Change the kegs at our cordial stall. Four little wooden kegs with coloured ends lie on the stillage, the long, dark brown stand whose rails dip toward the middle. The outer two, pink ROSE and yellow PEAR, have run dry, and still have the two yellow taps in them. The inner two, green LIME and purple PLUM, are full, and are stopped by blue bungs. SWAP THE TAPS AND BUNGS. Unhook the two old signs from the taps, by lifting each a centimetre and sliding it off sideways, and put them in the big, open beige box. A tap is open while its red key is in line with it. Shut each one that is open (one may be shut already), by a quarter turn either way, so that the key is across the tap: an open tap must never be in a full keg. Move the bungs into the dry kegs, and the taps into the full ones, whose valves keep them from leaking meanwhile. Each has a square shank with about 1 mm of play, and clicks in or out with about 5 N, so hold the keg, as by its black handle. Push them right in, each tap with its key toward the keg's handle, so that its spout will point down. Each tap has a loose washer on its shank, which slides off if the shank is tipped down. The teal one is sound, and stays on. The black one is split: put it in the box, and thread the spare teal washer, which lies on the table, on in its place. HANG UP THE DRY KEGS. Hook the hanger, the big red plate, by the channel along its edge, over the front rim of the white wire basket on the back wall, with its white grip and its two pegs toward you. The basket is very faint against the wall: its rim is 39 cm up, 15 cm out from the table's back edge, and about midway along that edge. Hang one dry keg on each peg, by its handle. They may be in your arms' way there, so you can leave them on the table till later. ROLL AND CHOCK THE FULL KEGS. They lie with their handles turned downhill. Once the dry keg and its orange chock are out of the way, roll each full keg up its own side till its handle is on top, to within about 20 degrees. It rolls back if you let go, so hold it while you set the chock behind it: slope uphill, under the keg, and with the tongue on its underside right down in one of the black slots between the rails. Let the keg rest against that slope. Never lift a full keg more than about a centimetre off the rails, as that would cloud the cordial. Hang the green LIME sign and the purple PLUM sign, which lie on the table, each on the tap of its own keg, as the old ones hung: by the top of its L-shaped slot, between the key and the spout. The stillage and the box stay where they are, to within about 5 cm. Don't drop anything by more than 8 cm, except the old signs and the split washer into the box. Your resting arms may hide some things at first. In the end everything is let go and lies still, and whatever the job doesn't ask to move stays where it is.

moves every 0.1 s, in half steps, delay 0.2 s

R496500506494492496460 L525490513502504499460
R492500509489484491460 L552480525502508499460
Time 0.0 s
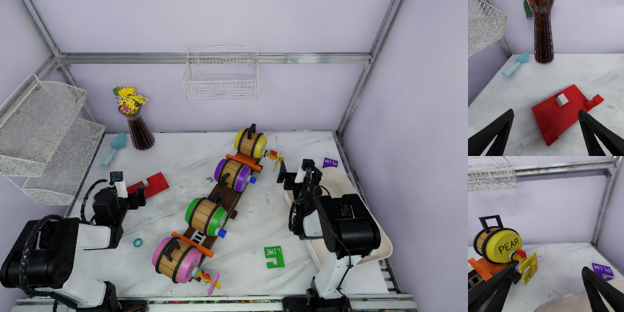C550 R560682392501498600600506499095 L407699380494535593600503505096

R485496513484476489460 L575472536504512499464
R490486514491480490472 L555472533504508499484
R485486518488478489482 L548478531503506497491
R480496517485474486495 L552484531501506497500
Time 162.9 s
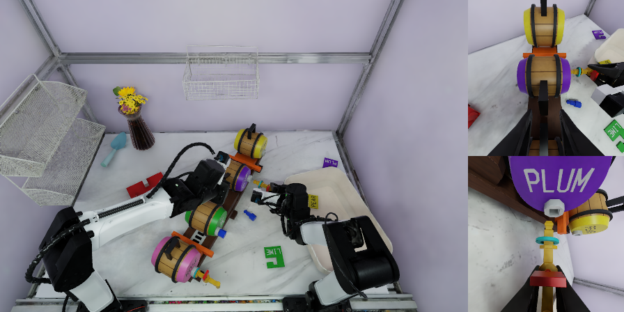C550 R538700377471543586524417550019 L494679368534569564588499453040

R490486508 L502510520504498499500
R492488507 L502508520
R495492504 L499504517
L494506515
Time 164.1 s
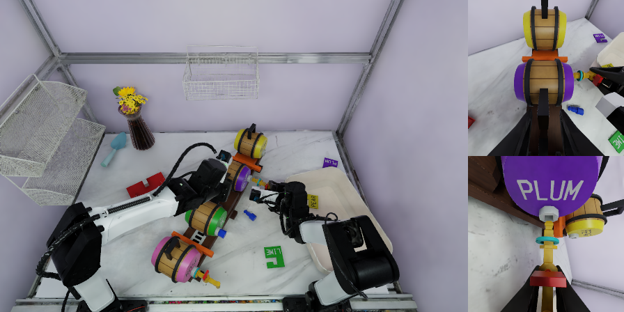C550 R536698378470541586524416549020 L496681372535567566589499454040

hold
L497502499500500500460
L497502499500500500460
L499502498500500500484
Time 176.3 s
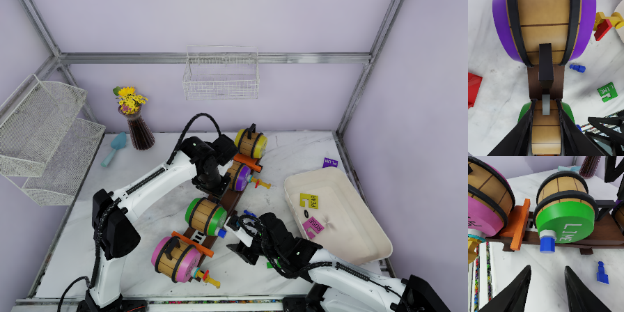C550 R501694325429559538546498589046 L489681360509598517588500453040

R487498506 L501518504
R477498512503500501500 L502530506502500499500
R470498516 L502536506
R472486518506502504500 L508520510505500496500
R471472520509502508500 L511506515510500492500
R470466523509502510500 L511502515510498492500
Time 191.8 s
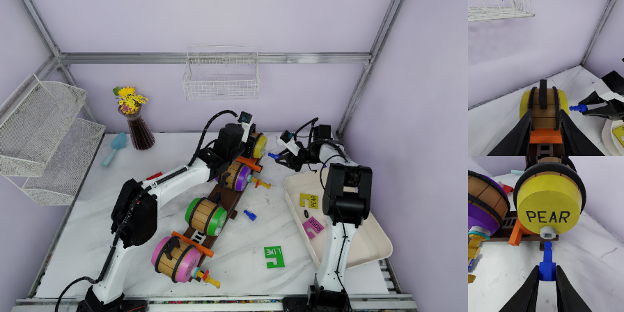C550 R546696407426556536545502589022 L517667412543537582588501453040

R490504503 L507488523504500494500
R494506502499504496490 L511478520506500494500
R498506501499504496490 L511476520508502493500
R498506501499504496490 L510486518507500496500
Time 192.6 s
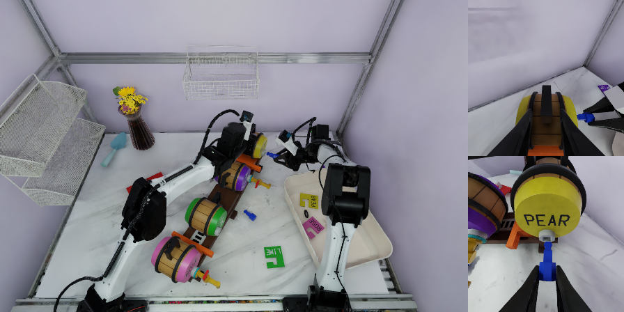C550 R544696408426556537546501589022 L519671419542536583589500455040

R503490501 L503486503
R502490499 L503486503
R499490498 L503486503
R499490498 L505486503
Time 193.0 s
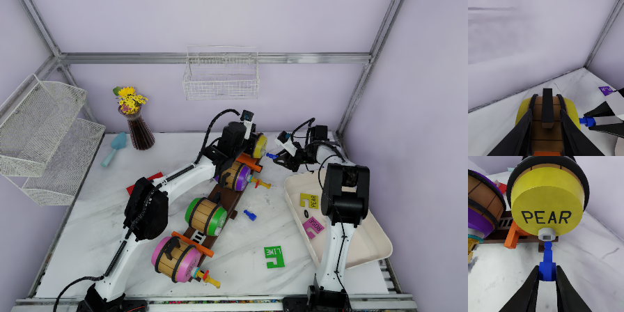C550 R544697408427557537546501589022 L519671420542535584589500455040

R500492500 L503486503
R500496500 L503490501
hold
hold
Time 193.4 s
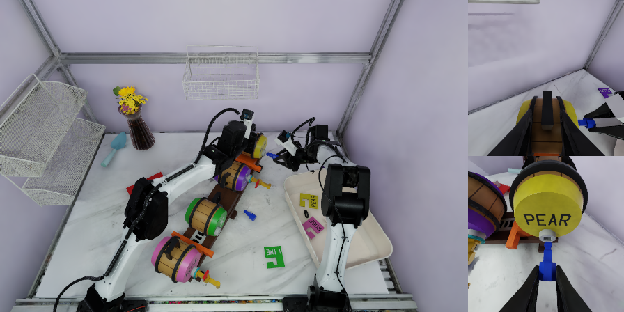C550 R544696408427557538546501589022 L520670420543534584589500455040

hold
L502500499500502500460
L502500499500502500460
L502500499500500500483
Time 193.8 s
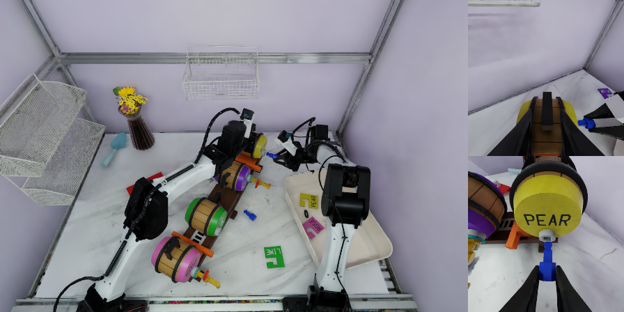C550 R544696408427557538546501589022 L520669420543534584589500455029

L500500500500500500487
L501500502500500500487
L501500502500500500487
hold
hold
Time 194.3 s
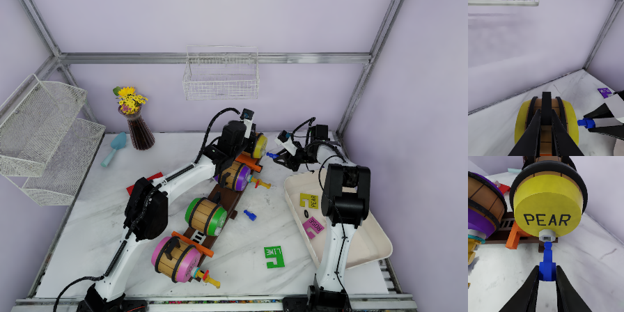C550 R544696408427557538546501589022 L520670420543534584589500454014

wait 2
R496500501
R490498503
R487498504
R483498506501500502490
R485498505
R491498505
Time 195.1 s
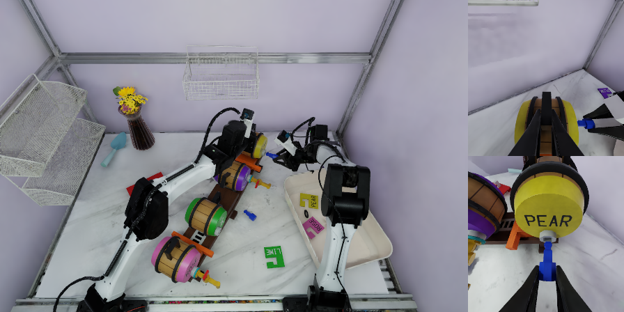C550 R543696408427557538546501589022 L520670420543534584589500454014

R494500502
hold
hold
hold
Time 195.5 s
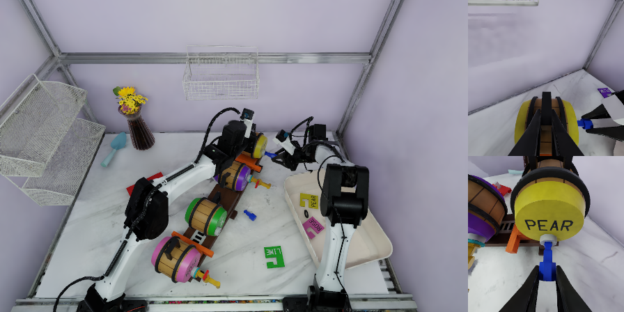C550 R542696409427556538546500589022 L520670420543534584589500454014

hold
hold
hold
hold
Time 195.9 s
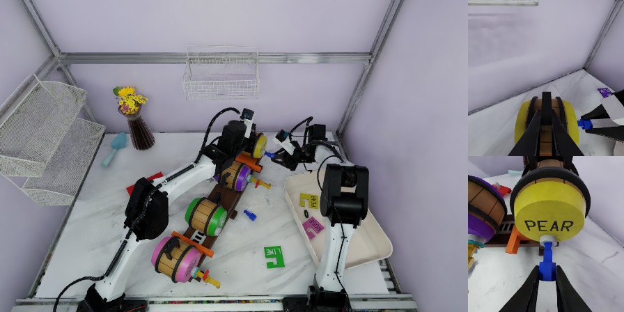C550 R542696409427556538546501589022 L520670420543534584589500454014

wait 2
R494498502 L504510494498502501490
R488498502500498500490 L510522491494504502490
R485498505 L510522491494504502490
R483496506 L510520491494504502490
R479496507 L510520491494504502490
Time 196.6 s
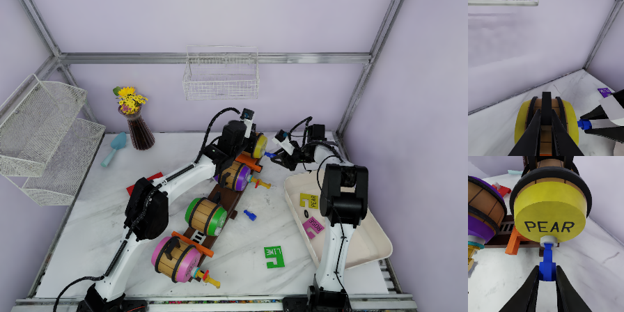C550 R542696409427556538547501588022 L520670420543534584589500454014

R477496507 L508520491494504502490
R471494509501496502490 L511526488492506502490
R468494511501494504490 L514532485492506502490
R460490513504492505490 L518546479487510504490
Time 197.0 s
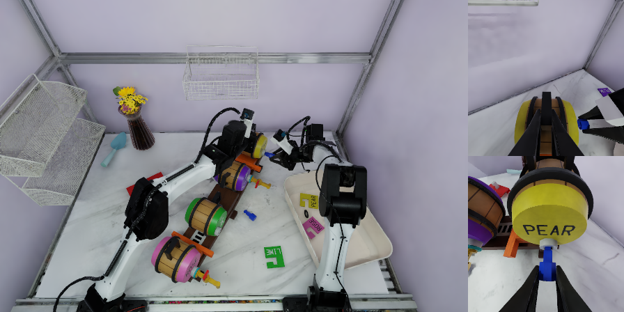C550 R540696409428557539547500588022 L520670420543534584589500454014

R456488512504490507490 L522558476483510506490
R456488512505490509490 L523564474483512506490
R453486511508488510490 L525572469479512507490
R454484509508486510490 L529578465477514506490
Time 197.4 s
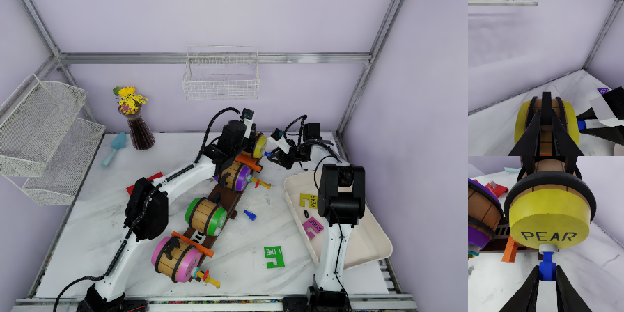C550 R539696410429558539548500588022 L520670420543534584589500454014

R453482509508486512490 L530584463477514506490
R453482509508484512490 L533588460475516506490
R450482508508484512490 L534594457473516507490
R450480508508484512490 L534594457473516507490
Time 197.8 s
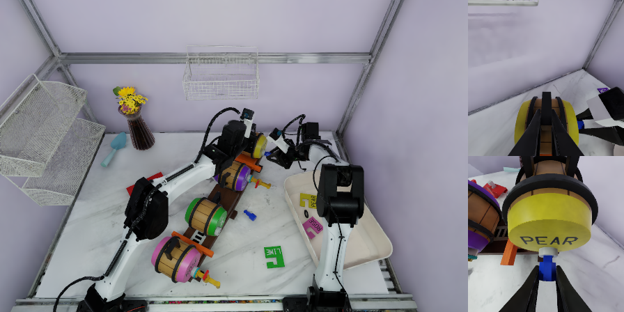C550 R538696411429559539548499588022 L520670420543534583589500454014

R450480508508484512490 L536598457471518509490
R447478507509484514490 L538600454471518507490
R449478506509484514490 L538600454471518507490
R451478505509484514490 L536600455471516507490
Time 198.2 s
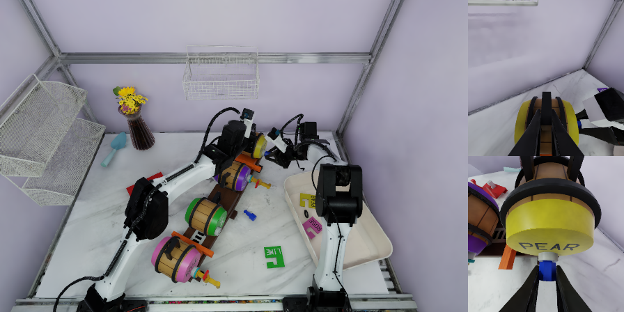C550 R536696412429559539548499588022 L520670420543534583589500454014

R451478505509484514490 L536600455471516507490
R451478505509484514490 L536600455471516507490
R451478505509484514490 L536600455471516507490
R451478505509484514490 L536600455471516507490
R451478505509484514490 L536600455471516507490
R451478505509484514490 L536600455471516507490
R451478505509484514490 L536600455471516507490
R451478505509484514490 L536600455471516507490
R464484506506488511490 L527576466477512507490
R476492504504492507490 L515552476485508505490
R489498504501496504490 L506528487490504503490
R499504503500500500490 L497504499499500503490
R499504503 L497504497
R499504503 L499506496
R498502501500498500540 L501506496498500501540
R496502501500498500540 L503504495498500501540
R498500501500498500532 L503504495498500501532
R498500501 L503500495
R525500486 L487486475
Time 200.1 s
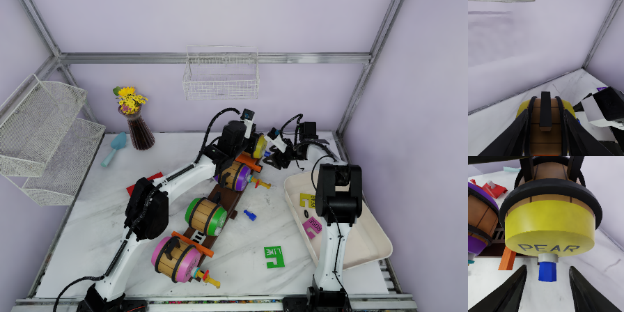C550 R536696412429559539548499588060 L520670420544534583588500453053

R550498473 L476478451
R545480450499498503485 L464470430498500501485
R535454434499500503485 L461452418498500501485
R517436431501498502491 L466440423499500498491
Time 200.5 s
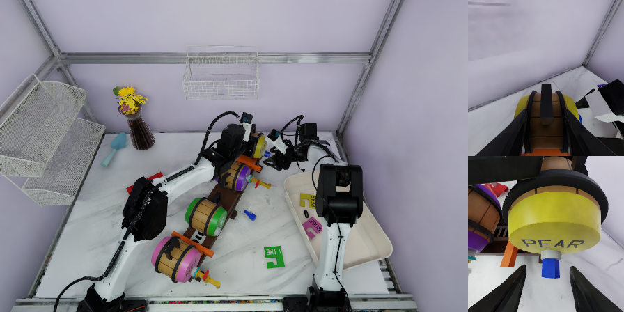C550 R538697410429559538547499588058 L518674417544537582588500453052

R495432428 L466430421501500496500
R484442425 L461430418499500496500
R475458418497496503500 L454436412496498499500
R481474441495498504500 L466446435
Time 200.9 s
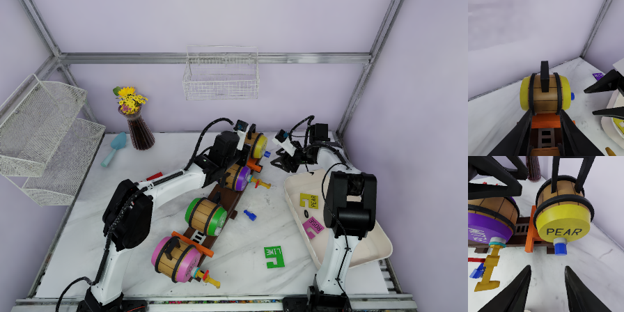C550 R541687400430559541548497587046 L513673406544542579587500452040

R477474442495498504500 L463456432494498502500
R476474439494500502500 L457470426491498505500
R471470423492500502500 L445478409486498509500
R478472444 L457472428491498505500
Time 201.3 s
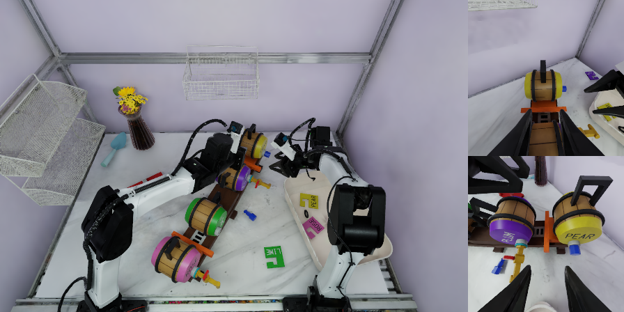C550 R538681390429558540547497588046 L509667396545543578587498451040

R478474446 L457466428493496504500
R478484440492504501500 L452472423491496505500
R473484425491504499500 L443480409486496509500
R482484445493504498500 L454478429490496508500
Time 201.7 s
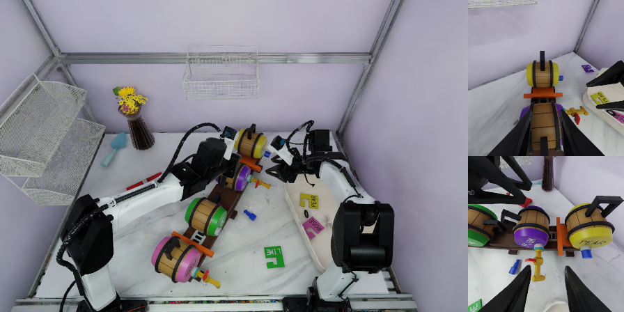C550 R533675381427557539546497589046 L504664386545548575587498450040

R483482449495504497500 L452474430490496508500
R481490443491506499500 L447484423488496508500
R474492426489506497500 L438490407485498511500
R482492445491504499500 L449488426488498508500
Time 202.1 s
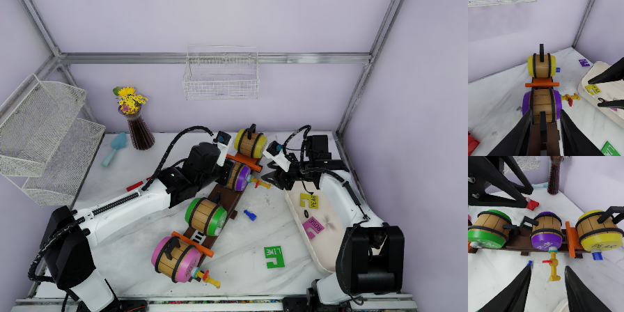C550 R528670371427556539545497589046 L499661376544553573586496450040

R483490449493506498500 L449486426490496508500
R480496446491506497500 L445492423489496510500
R471496430491506497500 L438498407485498513500
R481496449492506496500 L447494427489496510500
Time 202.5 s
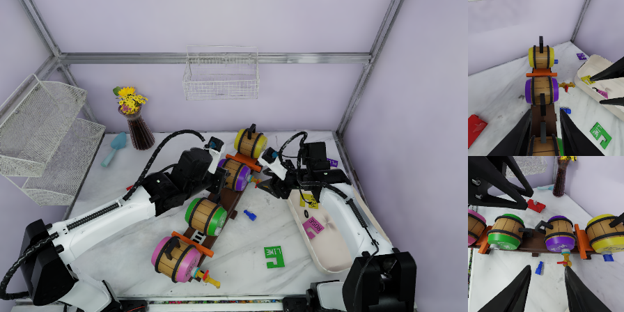C550 R523666361427556538545498589046 L493659366544557569586495449040

R486498452492508496500 L443494428489496510500
R483502449491510497500 L439500423487496513500
R474502433491508497500 L432504409483496514500
R484500451492508496500 L442502426489496512500
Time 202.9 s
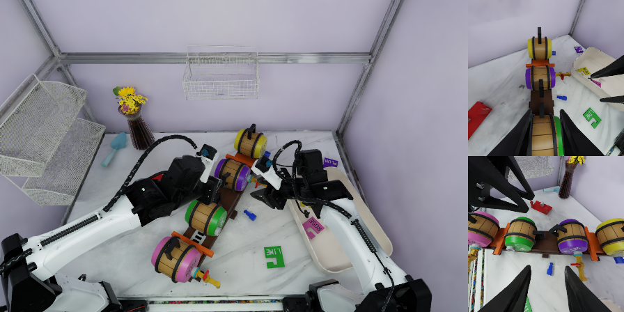C550 R518663351426556538544498590046 L488657356544562566586494449040

R486502458494510496500 L438502428489496512500
R483510455492512494500 L435510424488494514500
R474510439492510494500 L431512411484496516500
R487506460494512496500 L440508431489496512500
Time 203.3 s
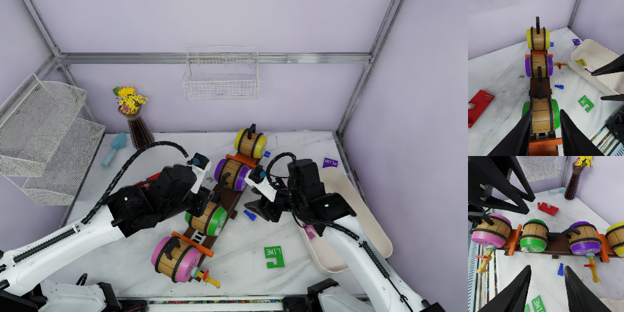C550 R512661339426556536543499590046 L483656344543567561585493448040

R493508471494514496500 L433510431489494512500
R491514473494516496500 L430516428488494514500
R483516459494512494500 L427518412485496518500
R489512474496512495500 L436514433490494514500
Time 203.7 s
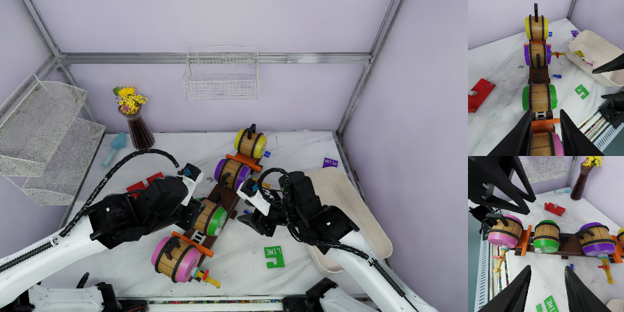C550 R508659330425556536542499591046 L478655334542570557585492447040

R492510484499516496500 L431516436490492514500
R492518482498516494500 L428520433489492516500
R484518470499514496500 L423522420487494517500
R491510486499514498500 L429520439490494516500
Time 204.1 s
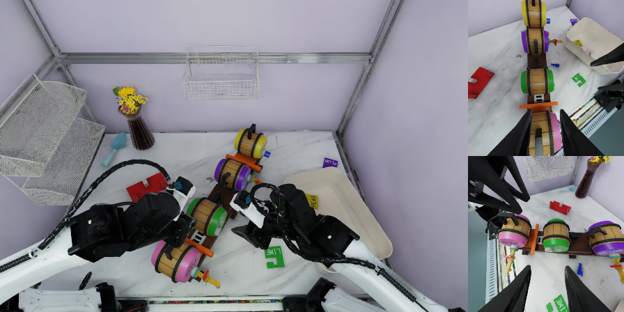C550 R504660322426558534542500591046 L473655323541575552584491447040

R491508492502516499500 L426524442492492515500
R488510489502516499500 L423528439492490515500
R479514475502512499500 L421532425491492518500
R474520464503514501500 L429524452494490515500
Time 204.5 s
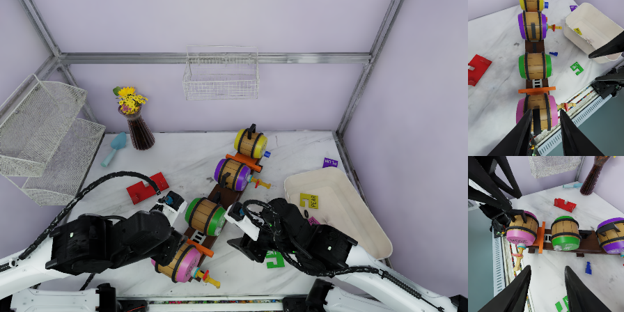C550 R502662315427559533542501591046 L468657312540579546583490446040

R470526466505516503500 L440518484498488513500
R477520482505518503500 L449514506502486512500
R480528490506522504500 L459512509506490511500
R475534489506522506500 L461510509506492511500
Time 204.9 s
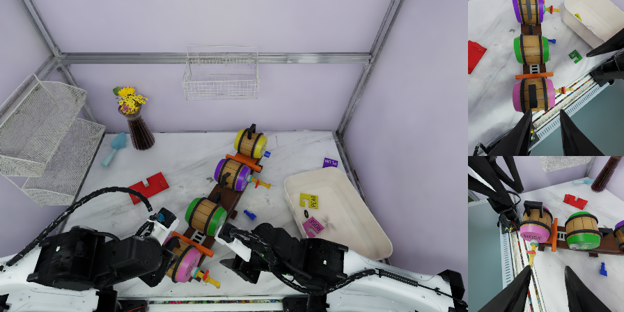C550 R497667304427561529538501593046 L464659303538583541583488446040

R472546480504518505500 L463508510508494510500
R474554485504518505500 L469504508505496509500
R475558494505518509500 L480502504504498505500
R477560495505516509500 L490502503
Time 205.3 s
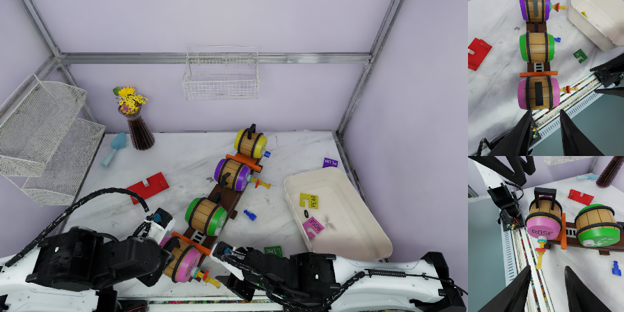C550 R494675297428562531540500592046 L461660304535583543585491448040

R480536502506516511500 L496502501
R480520509504514513500
R481518513504514513500
R487526513505512509500
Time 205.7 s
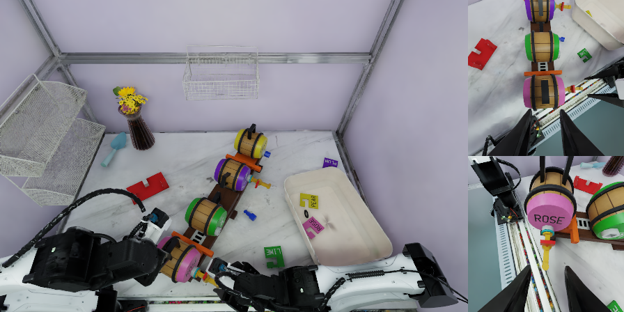C550 R492687293430563533542499591046 L459660304533583545586494449040

R489526510504510507500
R489516510505510509500
R489510512505508509500
R491508511504508507500
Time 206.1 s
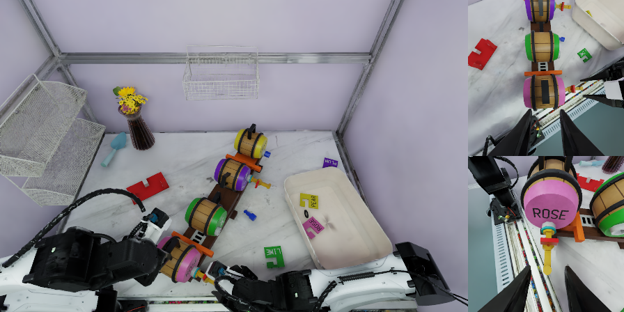C550 R491692293429562534543500590046 L459660304533583545586494449040

R492508513504508507500
R493512511504508505500
R495514510506508504500
R496508512506508504500
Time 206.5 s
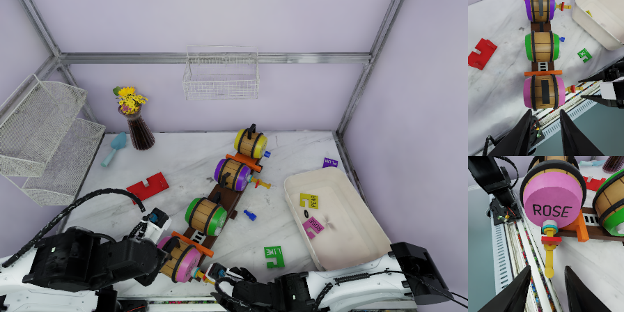C550 R491695293428561534544501590046 L459660304533583545586494449040

R496500512506508504500
R496496514506508504500
R496496514505508503500
R498498513505508503500
